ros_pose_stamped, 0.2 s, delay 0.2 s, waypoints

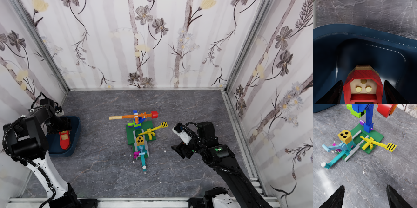R 242 -163 172, 47 60 -65, 79 -61 0, 63. L 389 473 40, 19 4 -98, 26 -97 1, 63. Camera -128 -65 903, 64 0 -77, 0 -100 0
right_pose: {position: {x: 0.2416, y: -0.1626, z: 0.1720}, orientation: {x: -0.815, y: -0.400, z: -0.377, w: 0.185}}
right_gripper: {position: 0.0625}
left_pose: {position: {x: 0.3889, y: 0.4733, z: 0.0402}, orientation: {x: -0.987, y: -0.131, z: -0.096, w: 0.009}}
left_gripper: {position: 0.0632}

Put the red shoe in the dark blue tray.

right_pose: {position: {x: 0.2415, y: -0.1626, z: 0.1719}, orientation: {x: -0.816, y: -0.395, z: -0.378, w: 0.186}}
right_gripper: {position: 0.0623}
left_pose: {position: {x: 0.3841, y: 0.4734, z: 0.0613}, orientation: {x: -0.986, y: -0.131, z: -0.099, w: 0.009}}
left_gripper: {position: 0.0638}
